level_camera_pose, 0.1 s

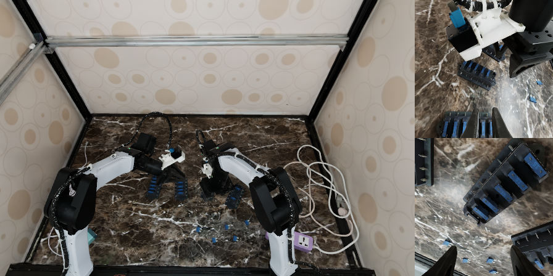R 17 866 401, -15 98 -14, 90 19 39, 64. L -106 821 454, 84 54 -7, 8 -26 -96, 15. Camera 929, -1 79 62, 100 1 0
R504717350485598486590519539064 L474705364584554493508474404015

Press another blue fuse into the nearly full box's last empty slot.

R494716333494600495555508583065 L473702365587549492512462408016
